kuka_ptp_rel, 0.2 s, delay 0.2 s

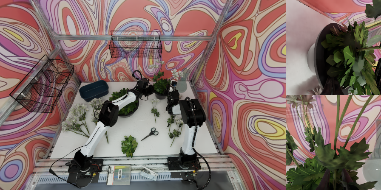R joints 6 117 52 68 6 6, 537 -270 164, 100 -1 5, -1 -100 -10, 17. L joints -38 151 132 -9 14 -53, 540 -158 101, 52 -71 -47, -15 -62 77, 3. Camera -145 -34 857, 64 -2 -77, -2 -100 1

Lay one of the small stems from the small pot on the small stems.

R: GRIP(2.9)
L: PTP_REL {A1 -0.01, A2 0.26, A3 0.70, A4 -0.79, A5 -0.05, A6 0.07}
L: GRIP(2.2)
